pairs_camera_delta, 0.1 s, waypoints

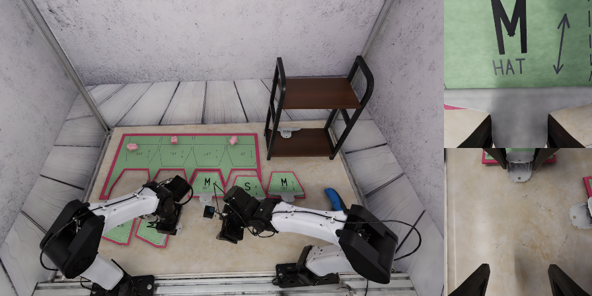R -3 278 823, -56 46 69, 15 -76 63, 63. L -179 290 880, 4 63 77, 17 -77 62, 50. Camera 892, -3 -62 -79

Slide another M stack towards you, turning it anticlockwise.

R: position x=-15 y=-15 z=-13 rotation rx=+1.8 ry=-4.0 rz=+0.9 grip=+1 | L: position x=+3 y=-3 z=+0 rotation rx=+0.5 ry=+0.2 rz=-1.1 grip=-14
